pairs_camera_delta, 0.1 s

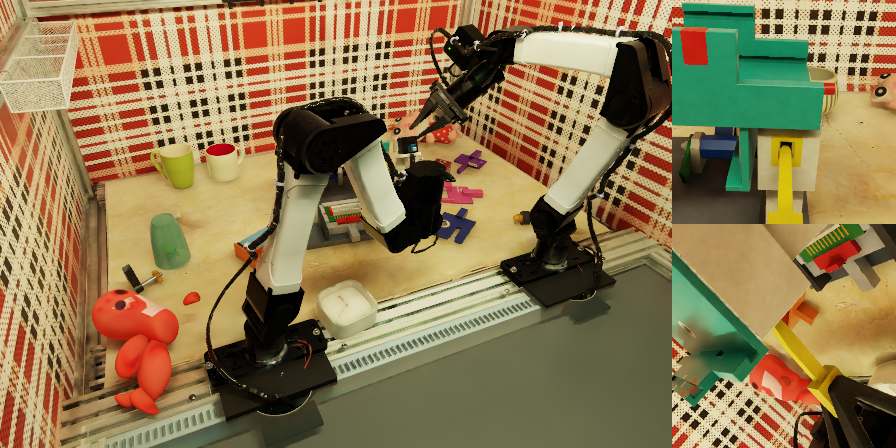R 173 -199 966, -74 62 26, 62 78 -6, 17. L 115 -105 959, -24 -55 80, 97 -15 18, 11. Camera 640, 0 -82 -58

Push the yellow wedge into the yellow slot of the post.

R: position x=+0 y=+0 z=+0 grip=-1 | L: position x=-1 y=-4 z=+5 rotation rx=+0.3 ry=-0.3 rz=-0.7 grip=-11
